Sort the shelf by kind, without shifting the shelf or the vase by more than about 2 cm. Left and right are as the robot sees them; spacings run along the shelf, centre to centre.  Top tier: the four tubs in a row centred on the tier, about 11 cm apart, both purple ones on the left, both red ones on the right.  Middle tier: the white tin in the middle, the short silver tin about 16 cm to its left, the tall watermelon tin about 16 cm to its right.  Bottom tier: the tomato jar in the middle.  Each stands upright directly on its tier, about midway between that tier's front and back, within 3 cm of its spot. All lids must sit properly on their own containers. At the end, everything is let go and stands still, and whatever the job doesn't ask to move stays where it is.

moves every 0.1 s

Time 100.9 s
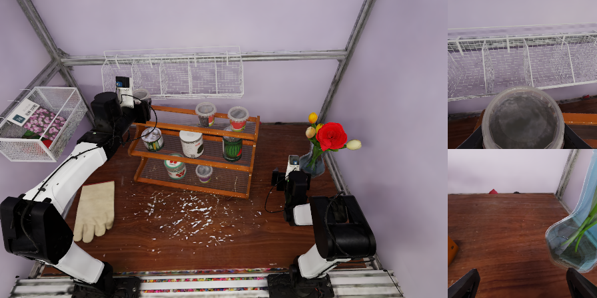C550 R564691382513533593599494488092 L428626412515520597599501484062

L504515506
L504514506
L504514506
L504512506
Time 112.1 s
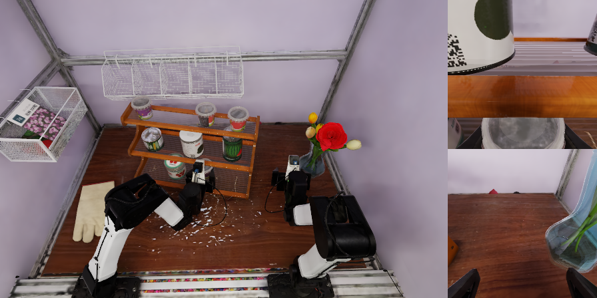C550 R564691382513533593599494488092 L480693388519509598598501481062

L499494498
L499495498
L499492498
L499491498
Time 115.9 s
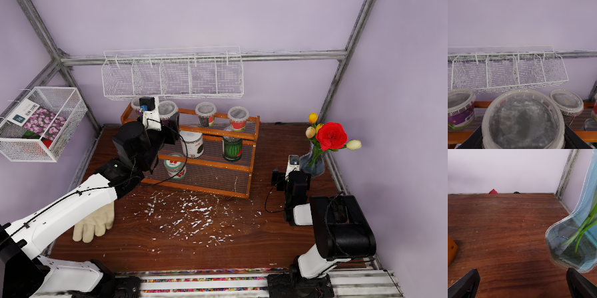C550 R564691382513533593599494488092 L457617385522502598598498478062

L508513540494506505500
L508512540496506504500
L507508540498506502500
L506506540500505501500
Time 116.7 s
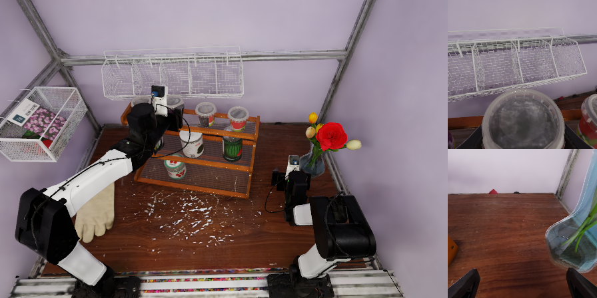C550 R564691382513533593599494488092 L457627406527512596596501473062

L504495508504502499500
L504500507504502499500
L503506507503501499500
L503510507
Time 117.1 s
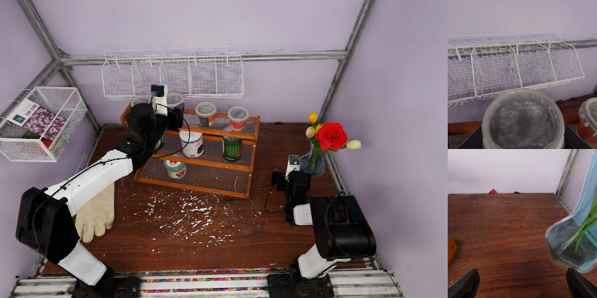C550 R564691382513533593599494488092 L458626407528509596596500472062

L502514507
L502514507
L502515507
L502514507
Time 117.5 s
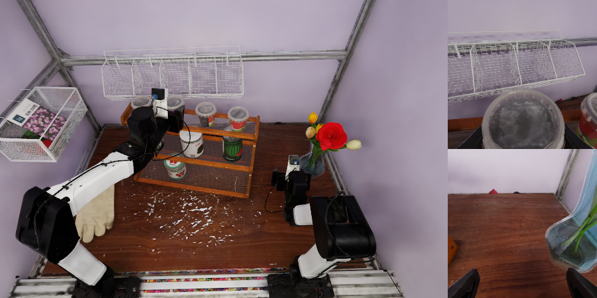C550 R564691382513533593599494488092 L458628407528508596596500472062

L502514507
L502514508
L502513508
L502511508
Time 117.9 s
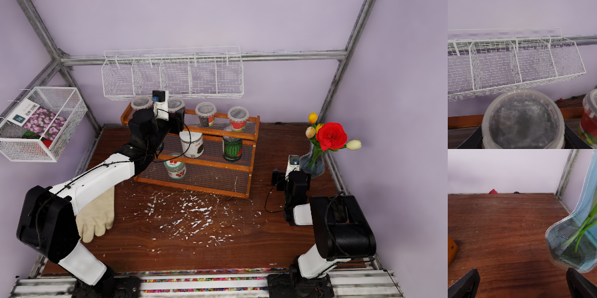C550 R564691382513533593599494488092 L458630407528508596596500472062

L502509507500501501523
L502508507500501501523
L502508507499500501514
L501510506
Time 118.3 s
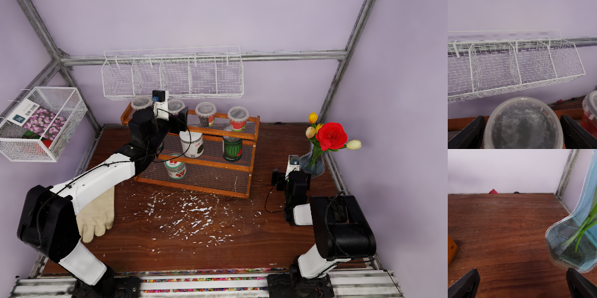C550 R564691382513533593599494488092 L458630407528507596596500471083

L501510506
L500507504
L500502502
hold
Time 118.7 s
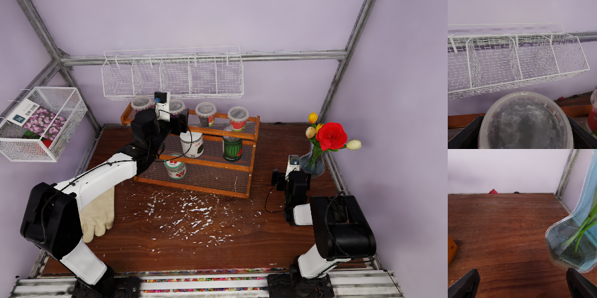C550 R564691382513533593599494488092 L458633408528509596596501472083

L501498500
L501498500
L501498500
L501498500
L501498500
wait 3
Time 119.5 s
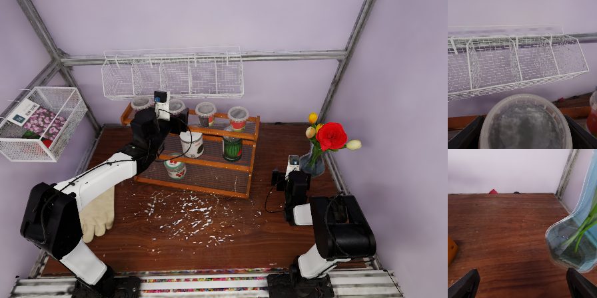C550 R564691382513533593599494488092 L458632408528509596596501472083

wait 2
L497501489
L494502478
L490506465501497500500
L486504455503495499500
L488497457506494498500
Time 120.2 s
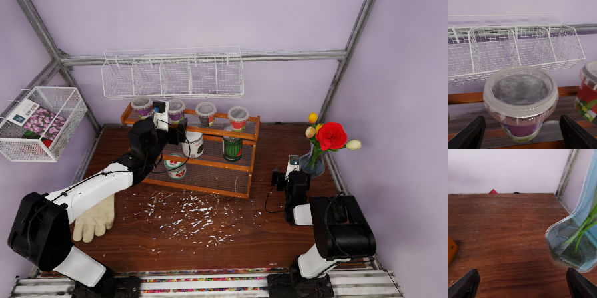C550 R564691382513533593599494488092 L457637401528512595596501472083

L486501462507492497509
L485509466507490497509
L486513473506491498505
L487518477505492498500
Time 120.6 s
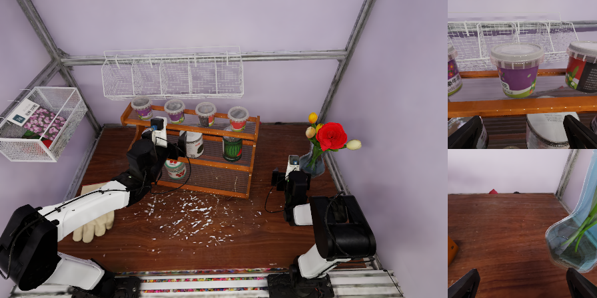C550 R564691382513533593599494488092 L456642390523509597597502476092

L487519480506492497500
L487525478506493497500
L489528479505493497500
L489529482505493497500
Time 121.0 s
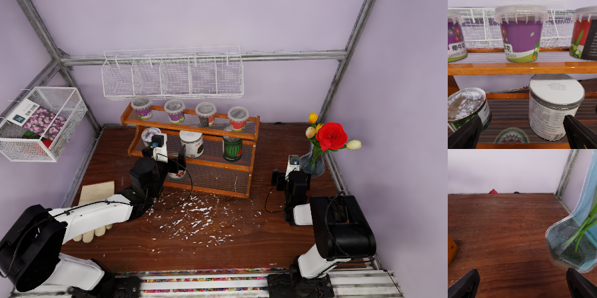C550 R564691382513533593599494488092 L453654383518508598598502481092

L490531485504494497500
L491523490503495498500
L491524489503495498500
L492525488503495497500
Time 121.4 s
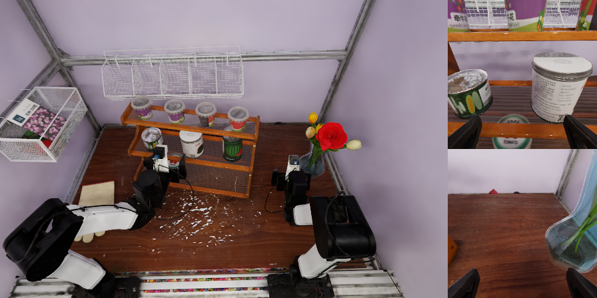C550 R564691382513533593599494488092 L452662381515507599599502484092

L492536486501495498500
L492528489500495499500
L491524490501495497500
L491524490502494496500
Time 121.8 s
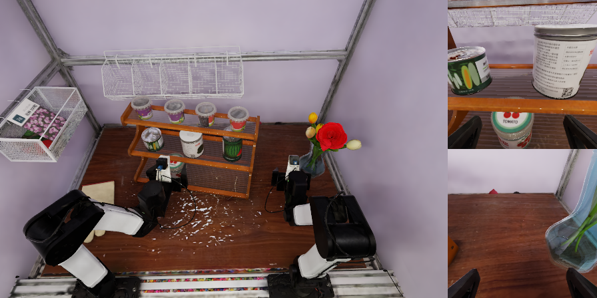C550 R564691382513533593599494488092 L452674378512509599599504487092

L490535489501494497500
L490538489499494498500
L490529491500494496500
L491518492502494495500
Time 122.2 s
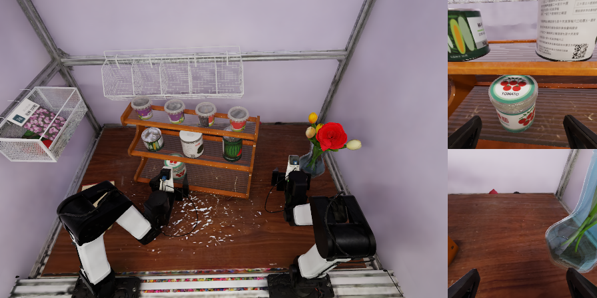C550 R564691382513533593599494488092 L451688376509513599599506491092

L491514493502495495500
L491513493500495496500
L491511493498496496500
L492509493497496497500
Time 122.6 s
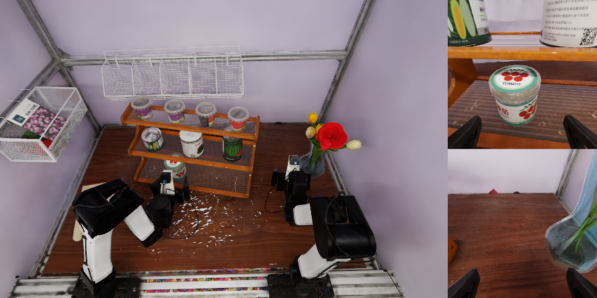C550 R564691382513533593599494488092 L451692376506512599600503493092

L492511493496497497500
L492514493495497499500
L492517493494497500500
L492520493493497501500
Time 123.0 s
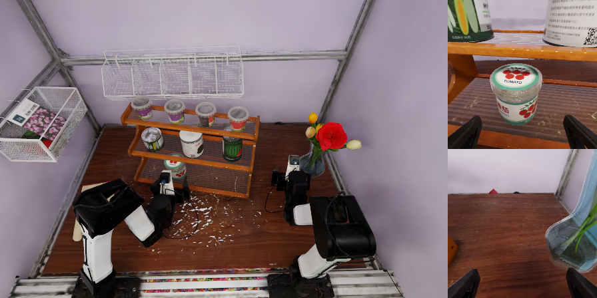C550 R564691382513533593599494488092 L450693375505514599600501495092

L493518493494497501500
L493515493495498501500
L494512493496498501500
L494510494497498501500
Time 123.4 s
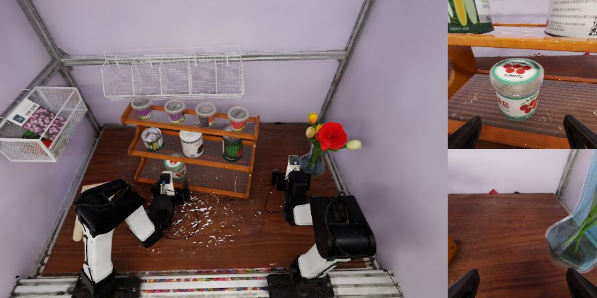C550 R564691382513533593599494488092 L450695375505516599600501495092

L493510494497498501500
L493509494497498501500
L494507495497498501500
L496505496
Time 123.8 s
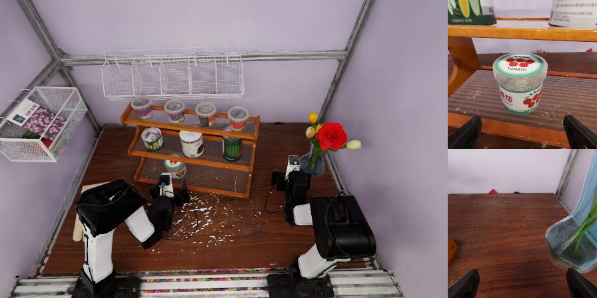C550 R564691382513533593599494488092 L449697374503518598600502496092

L498502498
hold
hold
L500498500
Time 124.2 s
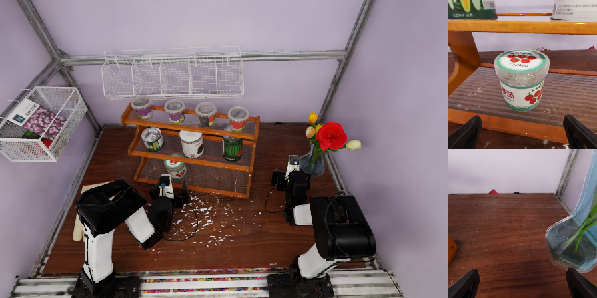C550 R564691382513533593599494488092 L448698373502519598600502497092

L500497500
L500497501
L501497501
L501497501
L501497501
L501497501
L501496514503501499500
L501496528506500499500
L503495540508501499500
L503499542507502500500
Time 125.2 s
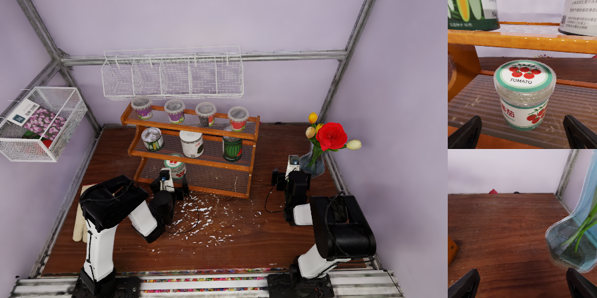C550 R564691382513533593599494488092 L448696380500515599600500500092

L504500535506503501500
L505500523505504501500
L506502519504504502500
L505504517503504502500
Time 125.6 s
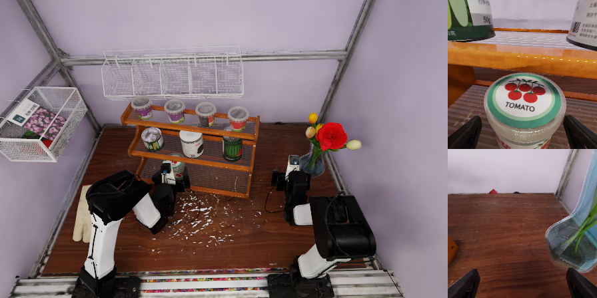C550 R564691382513533593599494488092 L448695390501510600600499499092

L504503518503503502500
L503503516503502502500
L503504512502502502500
L503505508501502502500
